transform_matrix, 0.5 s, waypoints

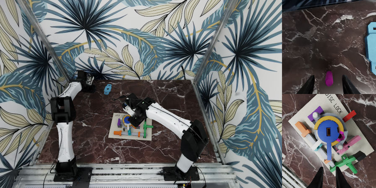R 257 -42 149, 16 21 -96, 75 -66 -2, 22. L 597 323 39, 49 -7 -87, -14 -99 0, 46. Camera -113 -65 890, 62 -1 -79, -1 -100 1
right matrix: 0.644 0.748 0.159 0.257 0.718 -0.663 0.211 -0.042 0.263 -0.022 -0.965 0.149; gripper: 0.022
left matrix: 0.862 -0.135 0.488 0.597 -0.118 -0.991 -0.066 0.323 0.493 -0.001 -0.870 0.039; gripper: 0.046

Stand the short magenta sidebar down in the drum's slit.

right matrix: 0.633 0.755 0.172 0.259 0.726 -0.656 0.204 -0.041 0.267 -0.004 -0.964 0.148; gripper: 0.023
left matrix: 0.861 -0.136 0.489 0.597 -0.120 -0.991 -0.065 0.323 0.493 -0.003 -0.870 0.040; gripper: 0.047
